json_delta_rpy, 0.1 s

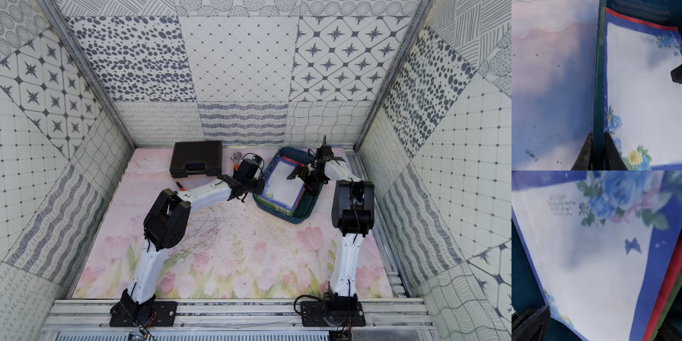R 482 -237 43, 24 52 -82, -40 -71 -57, 93. L 475 -75 63, 56 -42 -71, -41 -89 21, 8. Camera -110 -59 890, 62 0 -78, 0 -100 0

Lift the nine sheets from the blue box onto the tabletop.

{"right": {"position": {"x": 0.8, "y": 0.6, "z": -0.3}, "rotation": {"roll": 1.1, "pitch": -0.5, "yaw": -0.2}, "grip": 0.94}, "left": {"grip": 0.04}}
